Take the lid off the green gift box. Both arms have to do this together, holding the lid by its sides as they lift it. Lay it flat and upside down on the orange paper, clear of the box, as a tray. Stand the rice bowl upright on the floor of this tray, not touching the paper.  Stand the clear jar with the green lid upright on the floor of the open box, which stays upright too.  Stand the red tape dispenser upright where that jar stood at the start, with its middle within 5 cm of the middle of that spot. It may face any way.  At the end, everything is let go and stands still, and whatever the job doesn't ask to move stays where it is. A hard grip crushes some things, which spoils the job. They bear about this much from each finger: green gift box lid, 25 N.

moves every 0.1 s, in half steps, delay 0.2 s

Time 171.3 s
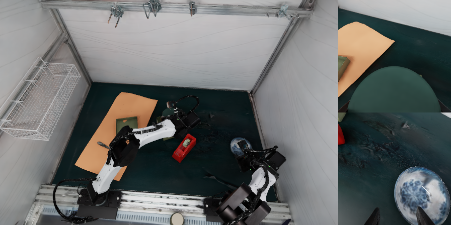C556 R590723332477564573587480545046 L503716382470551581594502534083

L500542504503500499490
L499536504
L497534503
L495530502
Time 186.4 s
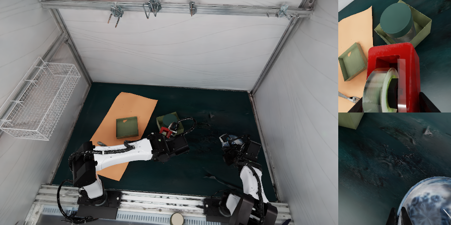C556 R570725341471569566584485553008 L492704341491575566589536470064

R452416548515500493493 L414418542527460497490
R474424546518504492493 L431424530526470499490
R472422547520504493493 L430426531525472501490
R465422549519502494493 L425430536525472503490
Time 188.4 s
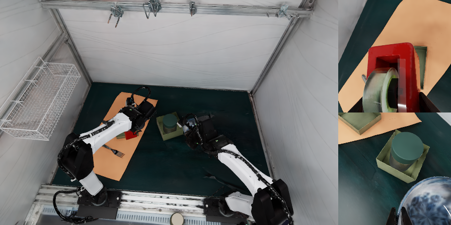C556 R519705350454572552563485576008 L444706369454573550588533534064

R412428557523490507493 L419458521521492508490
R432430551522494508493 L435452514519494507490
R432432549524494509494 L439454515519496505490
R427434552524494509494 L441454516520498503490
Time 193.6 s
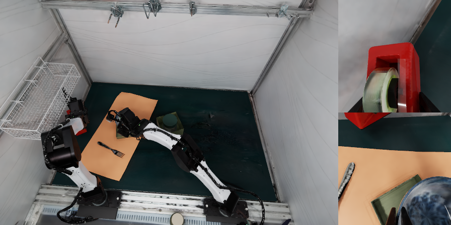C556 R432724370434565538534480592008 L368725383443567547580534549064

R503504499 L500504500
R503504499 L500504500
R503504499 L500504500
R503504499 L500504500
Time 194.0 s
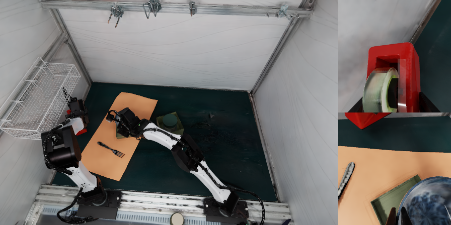C556 R432724370434565538533479592007 L368725383443567547580534548064

R503504499 L500504500
R503504499 L500504500
R503504499
R503504499
R503504499
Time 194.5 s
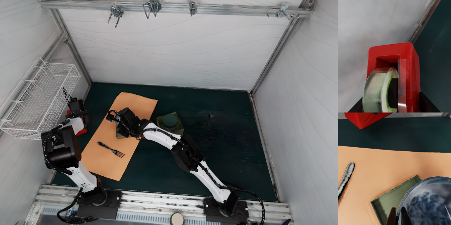C556 R432724370434565538533479592007 L368725383443568546580535548064

R501504498 L499504502
R503504499 L500506500
R501504498 L500506500
R500522496 L496528499502500501490
R500538494499500502494 L495544496
R498546493 L493550495506500502490
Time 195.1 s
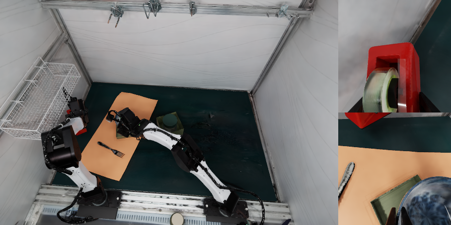C556 R432724370434565538533479592007 L368725383443568546580535548064

R495538496 L497554490
R489516502504500506494 L499548491502502501490
R486506503505500508494 L498538495
R489508502504500506494 L497528497
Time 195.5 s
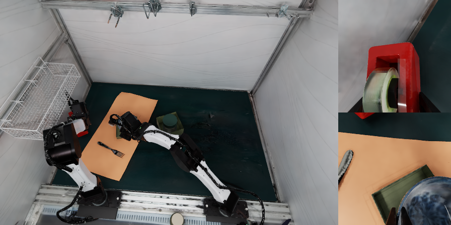C556 R434732369436567537533480592007 L368732383443568546581535548064

R489512500 L498524493
R492514499 L500526489
R492516499 L500530487498502499490
R494518498 L500534487
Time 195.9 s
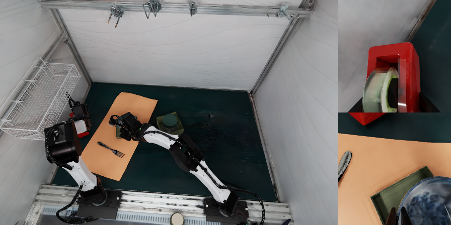C556 R433733369435566538533480592007 L368734384443567548580534549064

R492516499 L500532487
R492512499 L500526487
R492506499 L501520485
R492504499 L500516487
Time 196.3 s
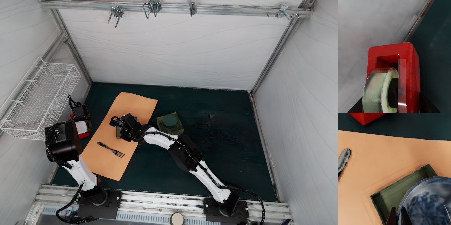C556 R433735369435566538533480592007 L368737384443567547580534548064

R492504499 L500516487
R492504499 L500514487
R494504498 L500512489
R494504498 L502512490
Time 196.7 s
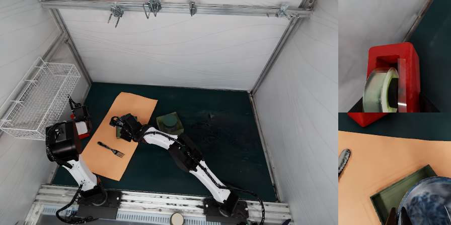C556 R433735369435565538533479592007 L368737383443566548580534549064

R497504497 L502512490
R499504497 L504512491494500498490
R499504497 L504510491494500498490
R501504498 L504510491494500498490
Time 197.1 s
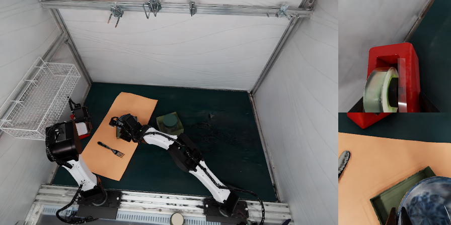C556 R432735370434564539533479592007 L368737383443566549580534549063

R501504498 L504510491494500498490
R501504498 L503510493494500498490
R501504498 L503510493494500498490
R501504498 L503510493494500498490
R501504498 L503510493494500498490
R501504498 L503510493494500498490
L503510493494500498490
R501504498 L503510493494500498490
R501504498498500499524 L503510493494500498525
R501504498498500499524 L503508493494500498525
R501504498496500499518 L502508494496500499523
R505510498495500496500
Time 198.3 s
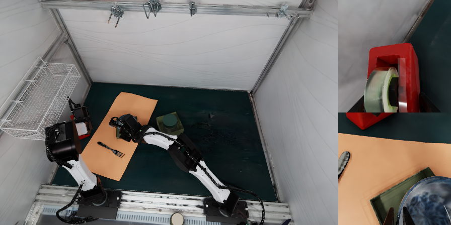C556 R431734370433563539533478592030 L368738382443567547581534548086

R507508498495500496500
R507506498
R505504498
R513492494 L512492492498500499500
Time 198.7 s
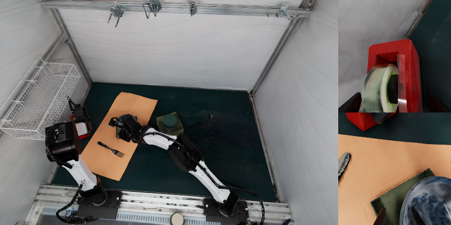C556 R432735369433564539533479592030 L368738382443567547580534548087

R519478490 L520482482496500499500
R526462486 L527468474
R534446483 L530452471
R537422482 L535438475502500501500
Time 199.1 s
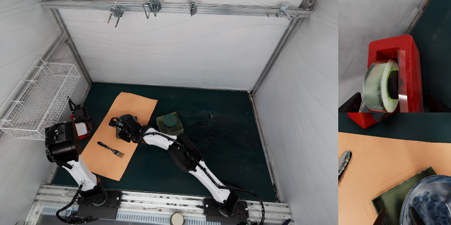C556 R433736368434565538533479592030 L369738379443569545581535547087

R534394485501500503500 L538436474
R531364486505500508500 L537432471
R531350486507500509500 L535430468498498499500
R526382488505500508500 L532444467
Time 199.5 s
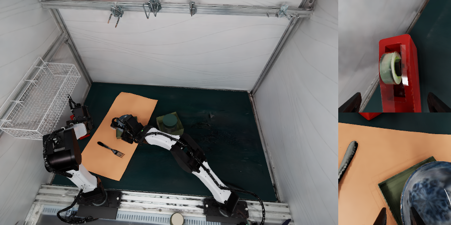C556 R437730365436568536532481593030 L373728376443568546581536547087

R517418494504500506500 L528456472501496498500
R513452499 L520464480504496500500
R511470498 L516470485506496500500
R508466501 L515474489508498501500
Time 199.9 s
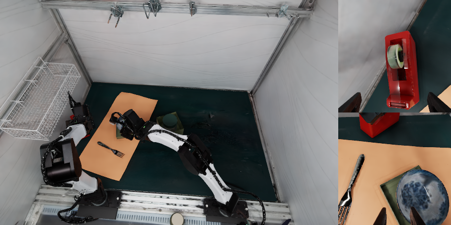C556 R439720364435567537532480593030 L377721371443569545581537546087

R506462502504500506500 L515478489506498500500
R505462504504500506500 L516482487506498500500
R505464504504500506500 L515480489507498498500
R503472503505500504500 L513482488507498498500
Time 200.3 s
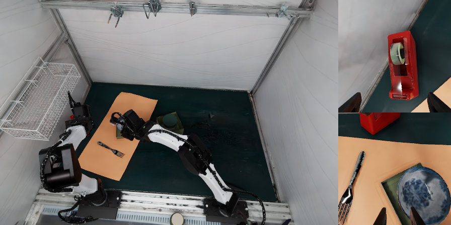C556 R440719363436567536532481593030 L379718369443568545581536547087

R500486500 L509486493506498500500
L510490497
R498508499 L508494501
R498508499 L507494503
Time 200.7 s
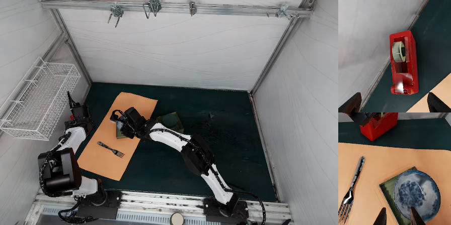C556 R440714364434565538533480592030 L380717368443568546580536547087

R497506501 L506494502
R497504501 L506494502
R497504501 L506494502
R499504502 L501492503
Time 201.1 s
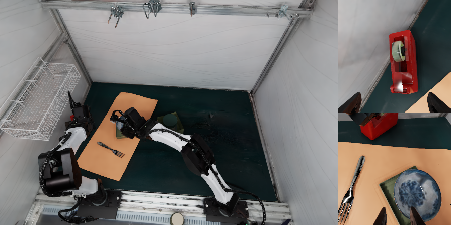C556 R440715364434565538533480592030 L380717367443568546580536547087

R499504504 L501492503
R499504504 L499496502
R499504502
R499504502
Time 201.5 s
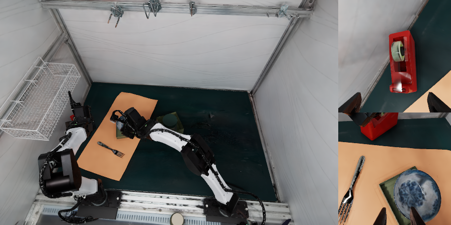C556 R440715364434565538533480592030 L380716367442567546580535548087

R499504502
R499504502 L499498504
R500506500
R499504502
R499504502
R500506500
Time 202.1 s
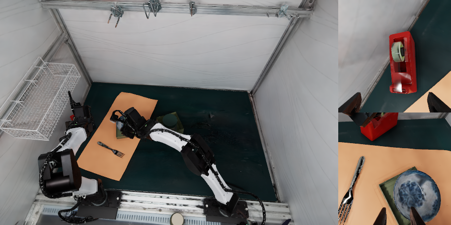C556 R440714364434565538533479592030 L380716368442567547580535549087

R500506500
R502506501
R501504503
R501504503
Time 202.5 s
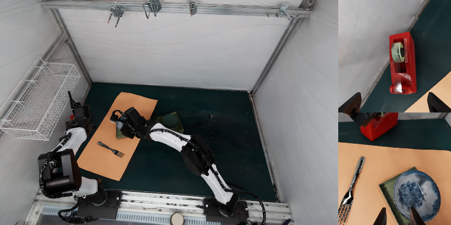C556 R440714364434565538533479592030 L380716368442567547580535549087

R500504500
R500504500
R500506500
R500504500
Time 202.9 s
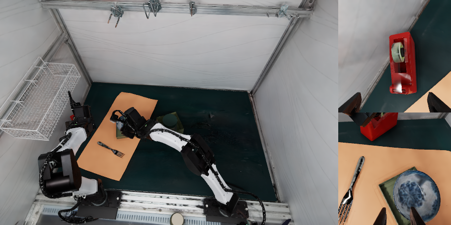C556 R440714364434565538533479592030 L380716368442567547580535549087

R500504500
R500504500
R500504500
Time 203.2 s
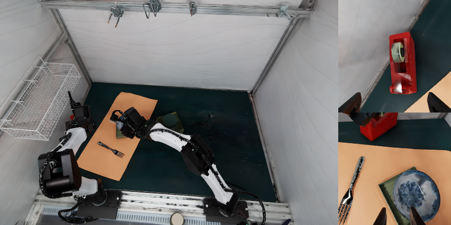C556 R440715364434565538533479592030 L380716368442567547580535549087

done
